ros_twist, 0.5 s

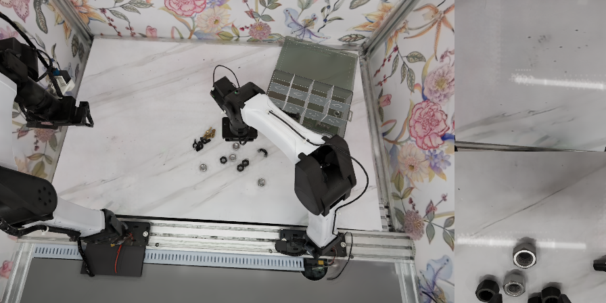R 310 -59 78, 1 -1 -100, 5 -100 1, 39. L 280 403 198, -1 0 -100, 10 -100 0, 95. Camera 30 -35 792, 31 1 -95, 5 -100 0

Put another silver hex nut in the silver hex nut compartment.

right_twist: {linear: {x: 0.002, y: -0.001, z: 0.001}, angular: {x: 0.00, y: 0.00, z: 0.00}}
right_gripper: {position: 0.040}
left_twist: {linear: {x: 0.000, y: 0.000, z: 0.000}, angular: {x: 0.00, y: 0.00, z: 0.00}}
left_gripper: {position: 0.095}
